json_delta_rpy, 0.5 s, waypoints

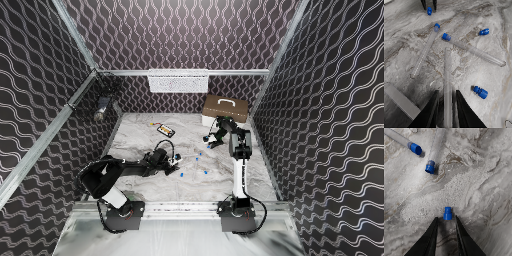R 407 -198 19, -17 43 -89, 93 37 0, 30. L 245 38 24, 28 -67 -69, -93 -37 -1, 31. Camera -135 -57 891, 63 0 -78, 0 -100 0

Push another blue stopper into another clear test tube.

{"right": {"position": {"x": -0.5, "y": 2.6, "z": -1.6}, "rotation": {"roll": 1.1, "pitch": 0.5, "yaw": -1.0}, "grip": 0.32}, "left": {"position": {"x": -1.1, "y": 1.1, "z": -7.1}, "rotation": {"roll": 0.8, "pitch": 1.0, "yaw": 0.1}, "grip": 0.32}}
